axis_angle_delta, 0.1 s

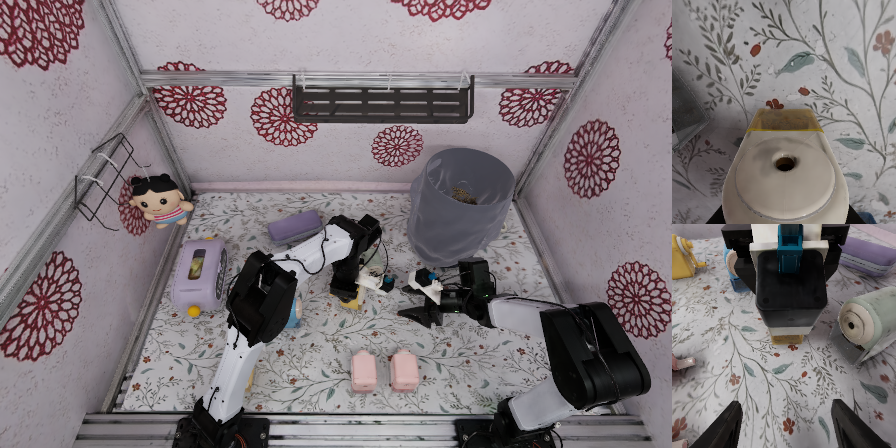R 288 -116 80, 23 86 -45, 96 -27 -2, 65. L 329 31 58, -1 -3 -100, -97 26 0, 47. Camera -131 59 879, 65 0 -76, 0 -100 0

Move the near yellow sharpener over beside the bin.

right position: -0.9 -1.2 3.7; rotation: 0.61 0.30 0.73 1.5; gripper: 6.6
left position: -0.2 0.1 -1.5; rotation: 0.72 0.68 0.13 0.5; gripper: 3.7
